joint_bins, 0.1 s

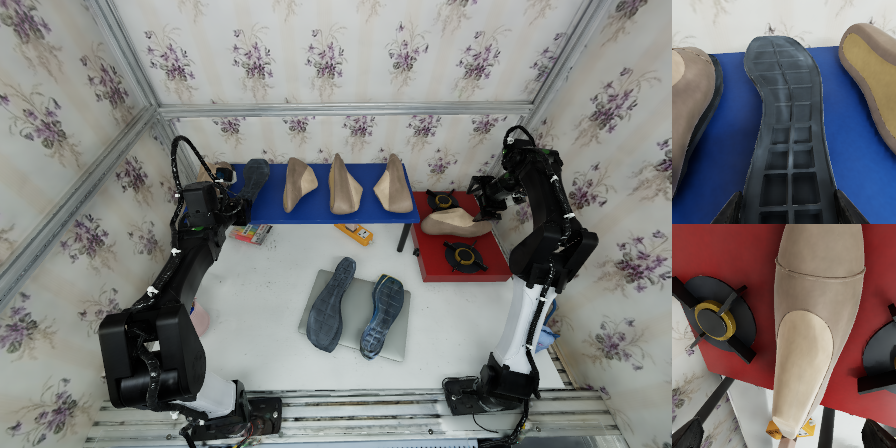R joints -18 131 136 -81 -13 77, 478 -401 182, 32 17 -93, -95 6 -31, 94. L joints 4 91 69 -5 14 6, 482 304 246, 88 -16 -44, -17 -98 2, 54. Camera -74 83 789, 64 -6 -76, -8 -100 1

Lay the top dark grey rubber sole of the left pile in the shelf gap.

128 128 128 128 128 128 255 128 129 123 133 128 128 32
